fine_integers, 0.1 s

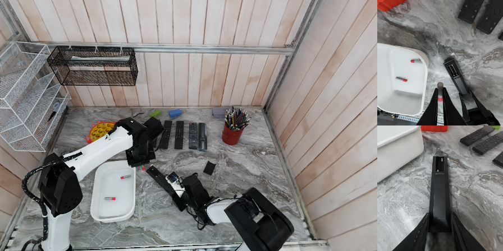R 266 -59 20, 50 58 -64, 76 -65 0, 40. L 337 75 118, 9 7 -99, 36 -93 -4, 9. Camera -86 -97 879, 64 -1 -77, 2 -100 3
26602,-5892,2032,-23363,-10707,-10872,4019,33651,7464,11811,-30308,-5566,-1603,914

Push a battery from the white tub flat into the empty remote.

26602,-5897,2027,-23365,-10705,-10871,2752,35264,4521,11310,-28972,-9817,-2518,0
